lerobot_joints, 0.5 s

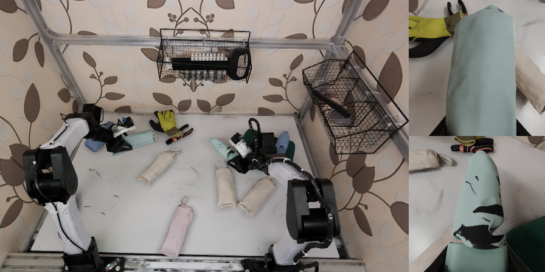R joints 4 94 55 -13 -33 -28, 389 -183 101, 47 58 -66, 73 -68 -8, 51. L joints 6 115 95 -56 36 68, 443 258 126, 28 -57 -77, -91 -41 -2, 50. Camera -142 -67 885, 64 1 -77, 2 -100 0
{"right_j1.pos": 4.3, "right_j2.pos": 93.7, "right_j3.pos": 54.9, "right_j4.pos": -12.9, "right_j5.pos": -32.6, "right_j6.pos": -28.2, "right_grip.pos": 53, "left_j1.pos": 6.5, "left_j2.pos": 114.8, "left_j3.pos": 94.6, "left_j4.pos": -55.8, "left_j5.pos": 36.3, "left_j6.pos": 67.8, "left_grip.pos": 52}

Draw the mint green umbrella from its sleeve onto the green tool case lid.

{"right_j1.pos": 3.4, "right_j2.pos": 87.0, "right_j3.pos": 50.6, "right_j4.pos": -0.8, "right_j5.pos": -12.8, "right_j6.pos": -9.5, "right_grip.pos": 11, "left_j1.pos": 8.6, "left_j2.pos": 119.6, "left_j3.pos": 95.9, "left_j4.pos": -45.8, "left_j5.pos": 30.9, "left_j6.pos": 51.6, "left_grip.pos": 44}
